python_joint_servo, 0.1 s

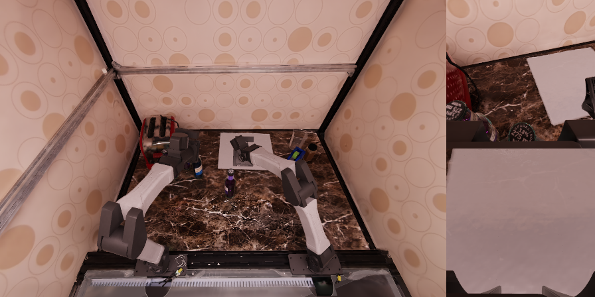R joints 33 132 105 -33 21 30, 467 -49 27, 59 -4 -81, -6 -100 1, 53. L joints -15 86 65 -11 1 1, 419 190 181, 81 -24 -53, -28 -96 1, 27. Camera -125 62 876, 64 -1 -77, -1 -100 0
right.servo_j([0.576, 2.303, 1.837, -0.574, 0.363, 0.530])
right.gripper.move(0.053)
left.servo_j([-0.260, 1.498, 1.137, -0.197, 0.025, 0.012])
left.gripper.move(0.027)

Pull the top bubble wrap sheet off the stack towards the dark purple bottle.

right.servo_j([0.572, 2.305, 1.826, -0.583, 0.345, 0.529])
right.gripper.move(0.052)
left.servo_j([-0.243, 1.488, 1.104, -0.157, 0.015, 0.011])
left.gripper.move(0.000)
